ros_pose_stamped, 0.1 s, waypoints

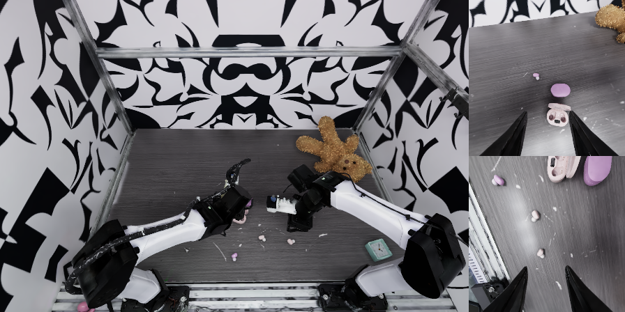R 208 -128 110, -2 25 -97, 97 -23 -8, 54. L 287 69 128, 70 -16 -69, -21 -98 0, 63. Camera -115 73 879, 62 -1 -78, -1 -100 1
right_pose: {position: {x: 0.2085, y: -0.1279, z: 0.1103}, orientation: {x: -0.783, y: -0.610, z: -0.066, w: 0.105}}
right_gripper: {position: 0.0540}
left_pose: {position: {x: 0.2871, y: 0.0687, z: 0.1276}, orientation: {x: 0.915, y: -0.098, z: 0.390, w: 0.044}}
left_gripper: {position: 0.0632}

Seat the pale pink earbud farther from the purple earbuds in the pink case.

right_pose: {position: {x: 0.2027, y: -0.1321, z: 0.0987}, orientation: {x: -0.707, y: -0.701, z: -0.073, w: 0.053}}
right_gripper: {position: 0.0489}
left_pose: {position: {x: 0.2935, y: 0.0836, z: 0.1084}, orientation: {x: 0.955, y: -0.157, z: 0.251, w: -0.010}}
left_gripper: {position: 0.0595}
